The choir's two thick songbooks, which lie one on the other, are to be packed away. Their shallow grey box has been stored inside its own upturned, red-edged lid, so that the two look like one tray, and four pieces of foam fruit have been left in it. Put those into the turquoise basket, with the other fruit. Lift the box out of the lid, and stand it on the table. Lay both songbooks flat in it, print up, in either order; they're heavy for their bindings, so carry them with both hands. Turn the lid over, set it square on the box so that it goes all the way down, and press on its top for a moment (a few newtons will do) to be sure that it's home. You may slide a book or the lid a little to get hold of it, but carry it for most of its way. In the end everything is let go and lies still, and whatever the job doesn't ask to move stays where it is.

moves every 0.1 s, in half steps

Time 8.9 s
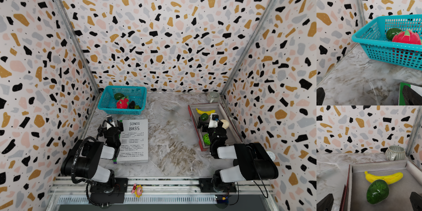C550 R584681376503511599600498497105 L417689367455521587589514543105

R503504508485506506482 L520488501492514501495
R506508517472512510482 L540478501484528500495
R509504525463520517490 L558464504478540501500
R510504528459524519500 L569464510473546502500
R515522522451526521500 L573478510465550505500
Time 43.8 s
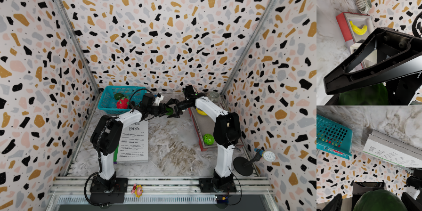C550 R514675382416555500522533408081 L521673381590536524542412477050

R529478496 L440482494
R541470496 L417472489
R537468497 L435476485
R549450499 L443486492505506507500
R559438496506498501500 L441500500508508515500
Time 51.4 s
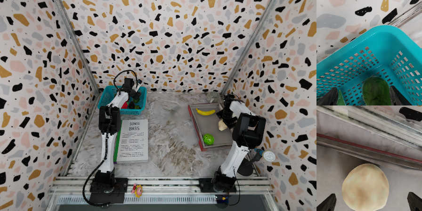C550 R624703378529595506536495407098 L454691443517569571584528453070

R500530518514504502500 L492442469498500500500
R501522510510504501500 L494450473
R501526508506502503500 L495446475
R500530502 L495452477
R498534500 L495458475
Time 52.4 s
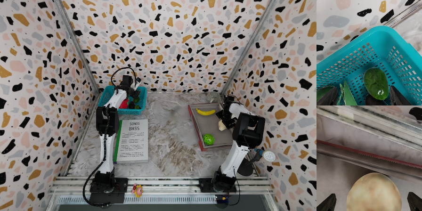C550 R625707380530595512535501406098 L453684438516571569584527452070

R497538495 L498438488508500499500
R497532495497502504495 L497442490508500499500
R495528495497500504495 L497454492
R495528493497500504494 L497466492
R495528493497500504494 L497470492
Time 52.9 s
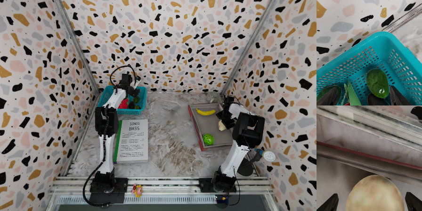C550 R626708381530595512535501406090 L453680438517569571584528453070

R495528493497500504494 L497472492
R495522493498500502494 L497478494
R496514497498500502494 L499492496
R498504500500500500494 L501508496
R500500502500500500494 L500514498
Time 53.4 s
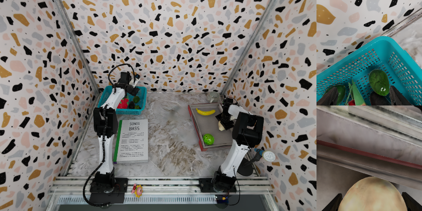C550 R625712379528595510535500406079 L452675437517567572584529454070

R500498502500500500494 L500514498
R500498500500500500494 L500512500
R500498500500500500494 L502512500
R500498500500500500494 L500510500
R500498500500500500494 L500510500
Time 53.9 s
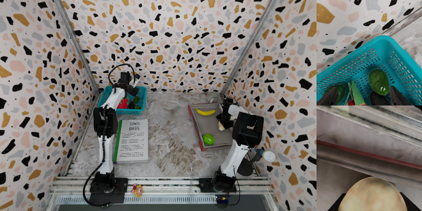C550 R625712380528595511535500406069 L452675437517567572584528454070

R500498500500500500494 L502510500
R500498500500500500494 L500508500
R500498500500500500494 L502506502
R500498500500500500494 L502506502
R500498500500500500494 L502504502
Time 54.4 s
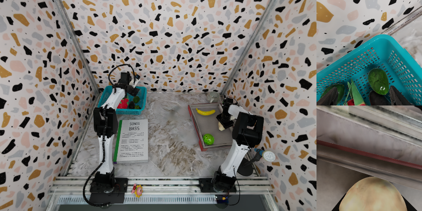C550 R625712380528595511535500406062 L452676437517568572584528454070

R500498500500500500494 L502504502
R500498500500500500495 L502504502
R500498500500500500507 L502504502
L502504502
L502504502
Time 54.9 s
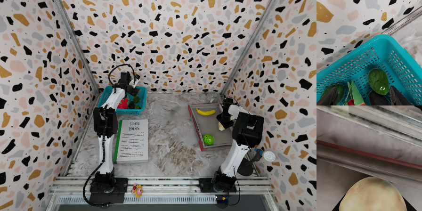C550 R625712380528595511535500406062 L452676437517568572584528454070

hold
hold
hold
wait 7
L500496502
L500496502
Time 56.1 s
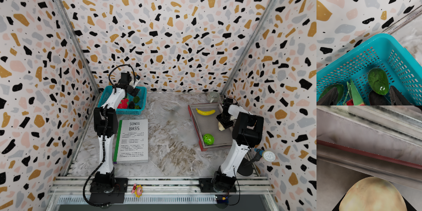C550 R625712379528595510535500406062 L452677437517568571584528453070

R496470501 L512494486497502492529
R494440499 L524492469494502485529
R492412499 L537492455491504479515
R492422499 L528484455493502479500
R476416495504500501500 L537454453497504475500
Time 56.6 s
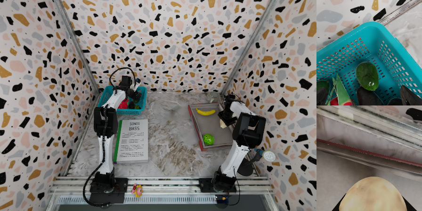C550 R625703380528595510535499406062 L455684432522573565585518451098

R461418491503500505500 L543434449500504472500
R448412493503500506500 L550432442500504470500
R428422496506498515500 L553438439498504467500
R414436494509496523500 L555448439497506465500
R404452491508496529500 L553452441495506465500
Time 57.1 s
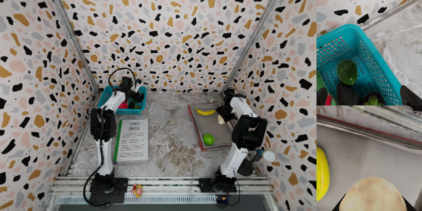C550 R615691380521597512536504407062 L463680423535571561586502449098

R398464492508496533500 L551454440495506465500
R395468500510496534500 L551452440494504467500
R395470502512496532500 L551450438494504467500
R421472503511498524500 L541450453498504473500
R419472501511500524500 L539452453498504473500
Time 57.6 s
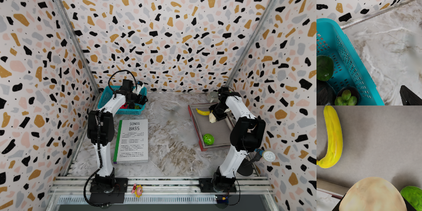C550 R597688380503599516537513408062 L470678414547568556584485448098

R415476498511500526500 L539454451496504471500
R403476499510498528500 L545460440494506469500
R420480497509498523500 L539458451498506473500
R420482497509498521500 L541454451498506473500
R417486499509498523500 L541454449498504471500
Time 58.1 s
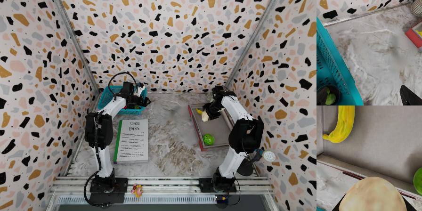C550 R583685380490598519536521409062 L476677407557564552580471448098

R405484501509498525500 L545456440494506469500
R423484503509498521500 L537458451497506475500
R421482503511498522500 L539456453498506473500
R419480505513498524500 L539458449496504471500
R407478503513498526500 L545460438492506469500
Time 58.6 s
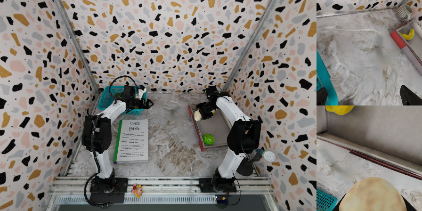C550 R568684381478595521535527410062 L483675399566559547575457449098

R425478504511498522500 L537458451497506475500
R421478505513498526500 L539454451498506473500
R419478505514498530500 L540456447496506471500
R408476506515496534500 L543460437494506469500
R396472506517494539500 L545458436492506467500
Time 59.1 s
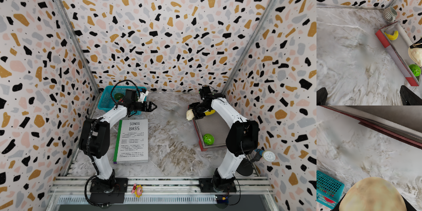C550 R554682381464590523531535412062 L490674390574552543567445451098

R390470509517494541500 L547456438495506465500
R389468511517494541500 L545454440495506465500
R418468511516496532500 L533458454498506471500
R418466511516496532500 L533456454498506471500
R414466510517496535500 L535456452498506471500
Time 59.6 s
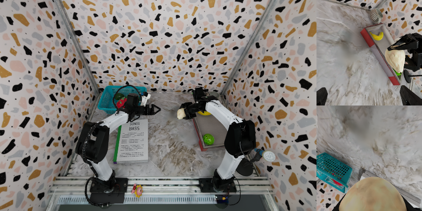C550 R538681382448582526526544414062 L497672382582542539556432453098

R400466508517494537500 L540458441494506469500
R414466506516494530500 L533458450497506475500
R414460508518494533500 L536466475500504482500
R412462512517494535500 L543474498504502486500
R404466509517494537500 L550486507505502491500
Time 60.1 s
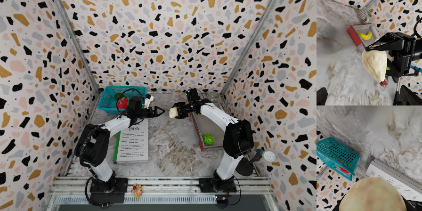C550 R523678382436571528520551416062 L505670377587534535547425454098

R416468507516494530500 L541496512503500494500
R443476506513494524500 L539498522
R468482510510496516500 L537490525505496497500
R483490508509498511500 L541486526507498495500
R487496506507498507500 L536488519506498497500
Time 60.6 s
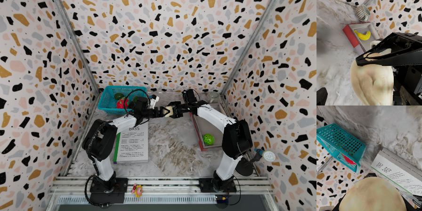C550 R515675382429564530516555418062 L513673379588533534546424454098

R487496504507496507500 L528488518506496497500
R488498502507496507500 L522486515506496497500
R490498503507496505500 L520484515506496497500
R492496503505498505500 L520486515505498497500
R494492503 L520486515
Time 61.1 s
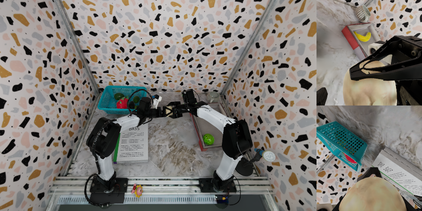C550 R514675383428562531515558420062 L517674381588533534547424454098

R498494502 L520486513
R500500500 L515486510505498497500
L511484508505498497495
L505482507505498497495
L505480507505498497494
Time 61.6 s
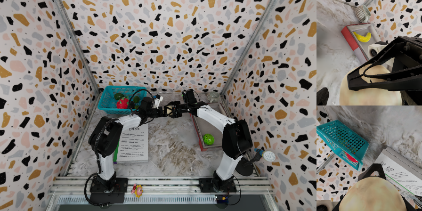C550 R514675383427561531515559420062 L519675382588533534547424454094

L505480505505498497494
L505480505505498497494
L503484505505498497494
L502488502504500499494
L500492500502500498494
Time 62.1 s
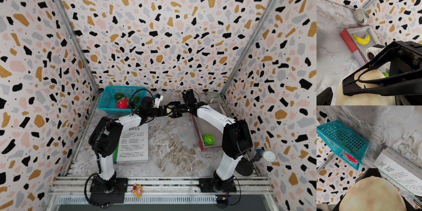C550 R514675383427561531515559420062 L519673383588532536546424453083

L500494500502500500494
L500496500502500500494
L500496500500500500494
L500496498500500500494
L500498498500500500494
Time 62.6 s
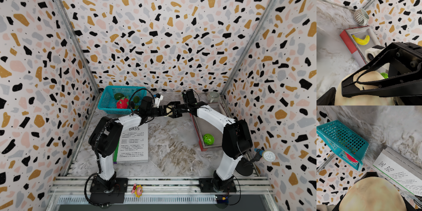C550 R514675383427561531515559420062 L519673383588531536546425453073

L500498498500500500494
L498498498500500500494
L498498498500500500494
L498498498500500500494
L498498498500500500494
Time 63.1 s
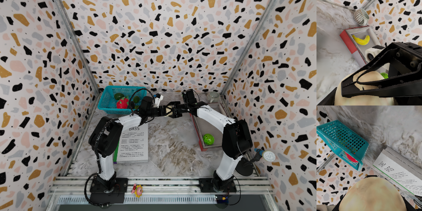C550 R514675383427561531515559420062 L519673383588531536546425453063

L498498498500500500494
L500498498500502500494
L500498498500502500494
L500498498500502500494
L500498498500502500494
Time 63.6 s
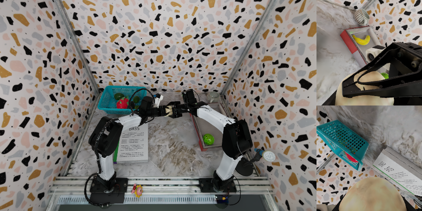C550 R514675383427561531515559420062 L519673383588532536546425454055

L500498498500502500494
L500498498500502500494
L500496498500502500495
L500498498500502500495
L500496498500502500507
hold
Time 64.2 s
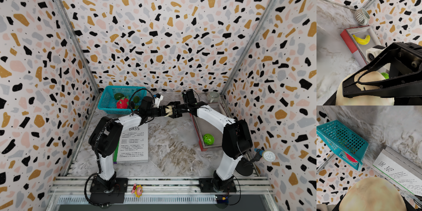C550 R514675383427561531515558420062 L519673383588532536547424454053

L500496498
L500496498
L500496498
L502496498
L502496498
L502496498
L500496498
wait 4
R500498500500500498534
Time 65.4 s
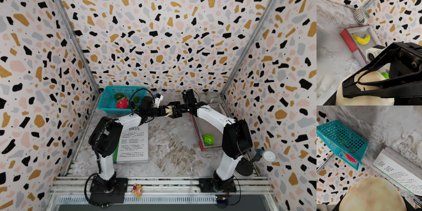C550 R514675383427561531515558420069 L519673382588532535546424454053

R500498500500500498534
R500498500500500500519
L497504508
L497508508500494502500
L497508508
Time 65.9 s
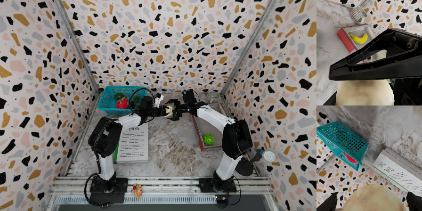C550 R514675383427561531515558420095 L520672382589531534545424452053

L497508508
L497506508
R511486493 L470498496
R524476489 L443490486
R535466483 L423484473
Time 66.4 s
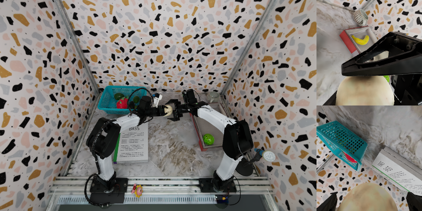C550 R515674382428562531515558420095 L515670382588531537546425452054

R532468486 L431490476
R541468481 L432504481492498503500
R546470476 L429520484485492506500
R548468474 L427532486481490507500
R549486481505490491506 L419530503479480509500
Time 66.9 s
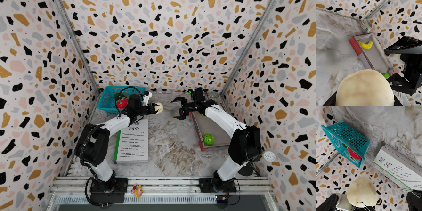C550 R524666380428561533514560421096 L501665382585530544550426455054

R546508488512484484506 L419530513479474509500
R537520493515482480500 L429536514477474509500
R541524498519480478500 L425542520475470509500
R545526498522480475500 L422544526473466508500
R544526500521482477500 L423542528473466508500
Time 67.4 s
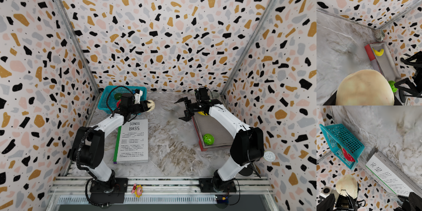C550 R531668379432566532530565430100 L486666388574537556560426470054

R549530497520480474500 L421536532473464506500
R549532493520478472500 L418528535475462507500
R547532492518480472500 L424518536479464505500
R550534491518478472500 L422516540479462505500
R550534489518476470500 L420522541477462505500
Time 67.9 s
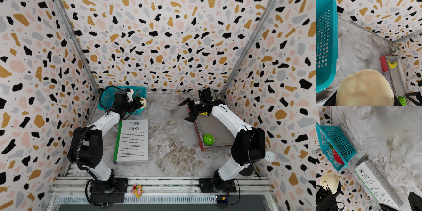C550 R540672379438571533548568444100 L472667395558544568568427490054

R550532489516478474500 L424526538477464505500
R550532487514476472500 L420536539475462505500
R551532485514474472500 L418548541471460504500
R547532484512474473500 L424552538471462504500
R547532480512474473500 L420550539471462504500
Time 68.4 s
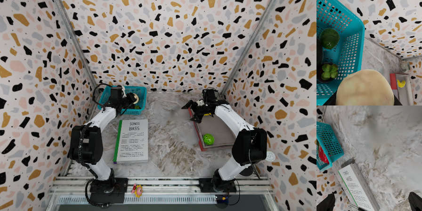C550 R548676378445577533565564459100 L458667404540550577570430509054

R549534479512472473500 L418546539473460504500
R545532478509474475500 L420544537473462502500
R548530476509472475500 L416548537473460502500
R548530474508470473500 L414550537471460502500
R546530474508470475500 L421550533473462502500
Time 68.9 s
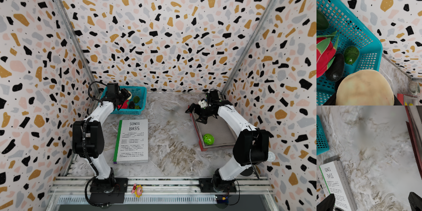C550 R556679376451581531579556477100 L443667413522556580568433529054

R546530472506470475500 L417550531473460502500
R547530470506468475500 L415552531471458502500
R543528470503470478500 L419552529473460502500
R543530468503468478500 L415554531473460502500
R543530464501466478500 L412556526471458502500
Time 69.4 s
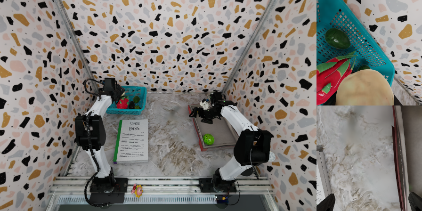C550 R564682373457586528589546496100 L429668421502562579562437548054

R541528463501468480500 L418556525471460502500
R544528462501464478500 L416564523471456502500
R546530456501460478500 L416574521469452504500
R538526461498468482500 L432576513469460502500
R534526458496468483500 L438594510472468500500
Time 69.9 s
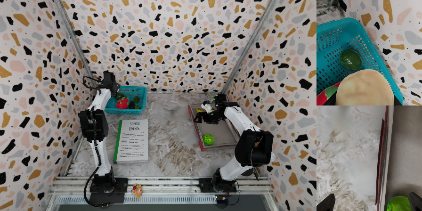C550 R572685369463590524592534517100 L416670430483566573551442564054

R532524458496466483500 L441610506474474500500
R534524458494466483500 L444614510478478501500
R534524456494468485500 L454626510482482500500
R533524454494468485500 L468626510486488498500
R533524452492466487500 L476624513490492499500
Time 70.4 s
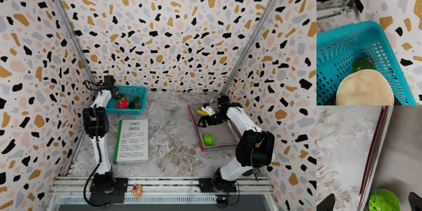C550 R577687365467592519590524537100 L409684433477570567546447571054

R524522457491474491500 L483612508490492499500
R526522455491470491500 L483622506488494498500
R529522451489466488500 L484622502488494498500
R527522449489468490500 L484614500488494498500
R527520447489464490500 L485596492488494498500
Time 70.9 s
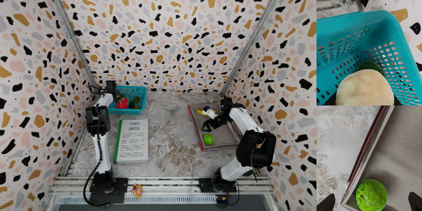C550 R583688360471595514583517554100 L408696437477570567546447571054

R526520445489464492500 L487576488488494498500
R526520445487466492500 L490560486488494498500
R517518452487476494500 L490556486488494498500
R512516455486478496500 L490558484488494498531
R510514457486480498500 L490558484486494498531
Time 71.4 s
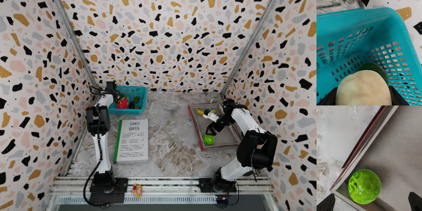C550 R587690357474596510572513568100 L408698437476570568545446571074

R512514457486482498500 L490556484488494498518
R512514455486482498500 L492548485488496498500
R510514455486484500500 L498528488492498499500
R511514453486484500500 L501506494
R506514458486488500500 L503498496
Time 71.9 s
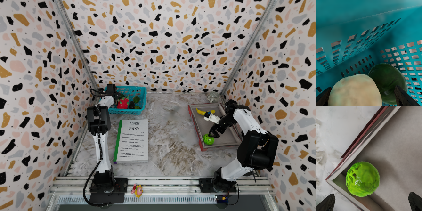C550 R589690354475597508564511576100 L406705435475573564543450575083

R501514464486494502500 L503498496
R498512467486498502500 L503498496
R498512469484500502500 L502496498
R498512469484502502500 L502494498
R498512469484502502500 L502494500
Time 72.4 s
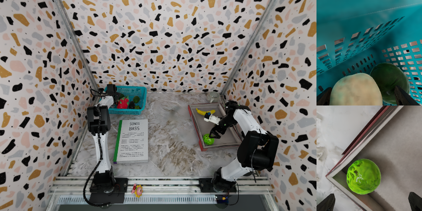C550 R590690352475597506562511577100 L406705435475574563543450575083

R498510473486502502500 L502492500
R498508482490502503500 L502492500
R499506490494502501500 L502492500
R501506496 L502492502
R500506500 L502492502
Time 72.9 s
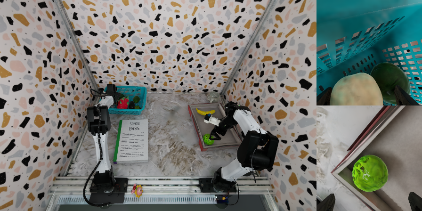C550 R589691349475597501563515576100 L406706435475574563543451575083

L502492502
L502492502
L500492502
L500492502
L500492502
L502492502
L500492502
R496528499496500501495 L503464494
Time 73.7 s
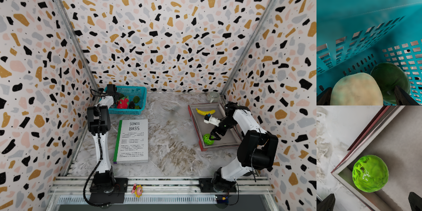C550 R589692349474597500563516576100 L406706435475574562543451576083

R490556497492500501495 L506436485
R487568494490500501494 L508420483
R488560502 L507400481
R490542513 L507406479
R492534515506498499500 L509416479
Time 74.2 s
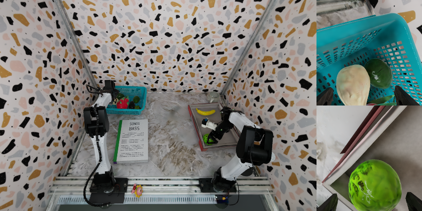C550 R588703347473596494564522574093 L407692431475574563543450575083

R494522513506498499500 L508440487
R494520511 L509448491
R493516509 L509452491
R493518507 L507452491
R491516505 L507448493
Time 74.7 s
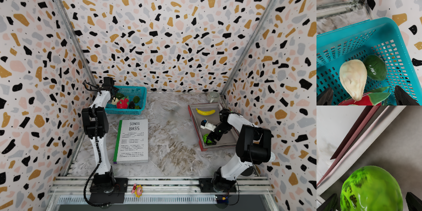C550 R588707347474596495564521574093 L408686428476575561543452576083

R493514507 L505448497
R493510507 L506452499
R493510505 L506458499
R493510505 L506460499
R492510503 L504458499
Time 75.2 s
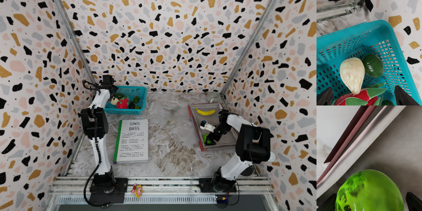C550 R588709348474596495564521574093 L409682427476575561544452576083

R491508505 L504460501
R494504503502498500495 L502464502506498501500
R494502503502498500495 L502468502506498501500
R494502503502498500494 L501472504506498501500
R494500503500498500494 L501472504506498501500
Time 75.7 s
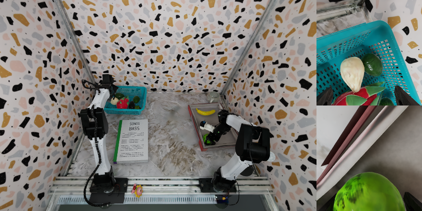C550 R587710348474596496564520574086 L409680427476575561544452576083

R495500503500498500494 L501472506506498501500
R498500502500498500494 L501474504506498501500
R500498502500500500494 L502484502
R500498502502500500494 L500494500
R500498502502500500494
